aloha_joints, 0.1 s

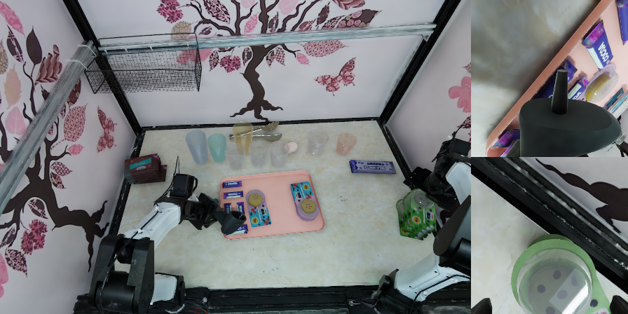R joints -29 95 70 -47 9 19, 306 -500 112, 20 -27 -94, -76 -65 3, 89. L joints -8 78 36 -25 33 -64, 261 187 66, 27 -56 -78, 69 -45 57, 33. Camera -120 76 886, 60 5 -79, 2 -100 -5
[-0.141, 1.361, 0.636, -0.443, 0.573, -1.114, 0.36, -0.498, 1.650, 1.221, -0.829, 0.150, 0.328, 0.99]

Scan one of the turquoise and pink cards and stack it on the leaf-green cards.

[-0.141, 1.361, 0.636, -0.443, 0.573, -1.114, 0.00, -0.415, 1.592, 1.222, -0.930, 0.125, 0.186, 1.00]
